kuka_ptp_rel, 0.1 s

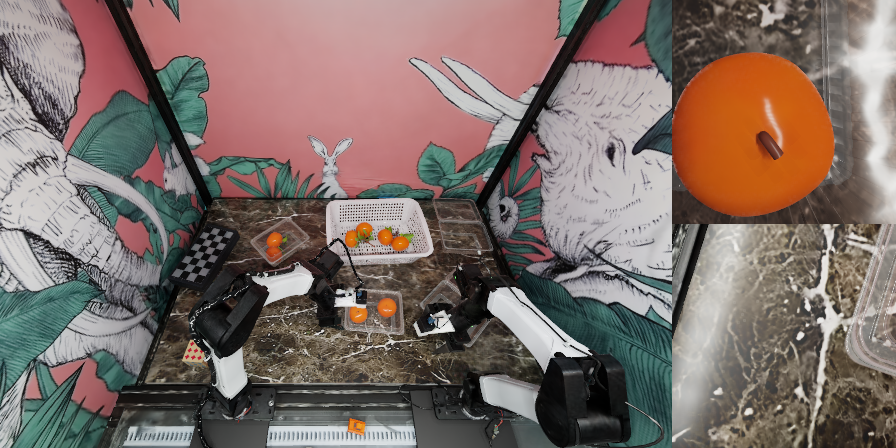R joints 4 70 42 -68 -31 -102, 144 -204 97, -13 51 -85, 97 24 -1, 81. L joints -37 104 60 -33 25 54, 230 31 35, -11 -47 -88, -99 10 7, 79. Camera -122 61 882, 64 -1 -77, 0 -100 1

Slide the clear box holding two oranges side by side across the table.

R: GRIP(79.9)
L: PTP_REL {A1 -0.02, A2 0.09, A3 0.14, A4 -0.09, A5 -0.03, A6 0.03}
L: GRIP(80.1)
